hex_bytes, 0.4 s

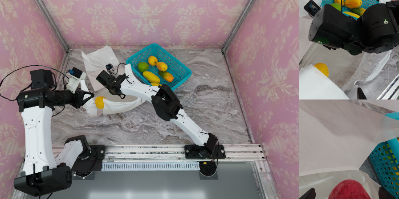R -158 792 566, 4 64 76, 88 -38 28, 79. L -254 610 359, 56 65 51, 79 -24 -56, 20. Camera 872, 1 88 48, 100 -1 0

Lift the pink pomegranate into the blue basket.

7B68168227CB7CE83825B80080080080380A7F3E64
